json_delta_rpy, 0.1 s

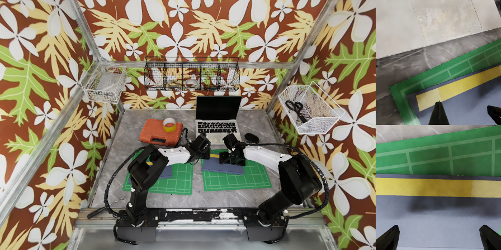R 283 -185 38, 21 -2 -98, -9 -100 0, 94. L 338 -52 47, 42 -50 -76, -34 -86 38, 0. Camera -115 68 878, 63 -1 -78, 0 -100 1

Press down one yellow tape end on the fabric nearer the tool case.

{"right": {"position": {"x": 6.2, "y": -1.9, "z": -1.3}, "rotation": {"roll": 0.6, "pitch": 0.1, "yaw": 0.0}}, "left": {"position": {"x": -10.2, "y": -3.9, "z": -2.7}}}
